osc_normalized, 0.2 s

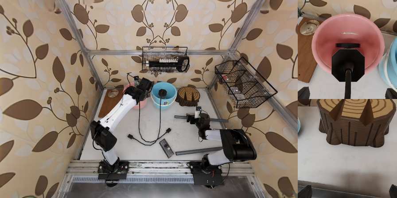R 371 -298 74, 89 2 -46, 3 -100 1, 93. L 415 144 294, 72 19 -67, 25 -97 -1, 93. Camera -126 64 888, 63 1 -77, 0 -100 -1

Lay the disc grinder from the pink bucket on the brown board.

[0.000, 0.000, 0.000, 0.000, 0.000, 0.000, -1.00, 0.048, 0.013, -0.033, 0.013, -0.031, 0.000, -1.00]
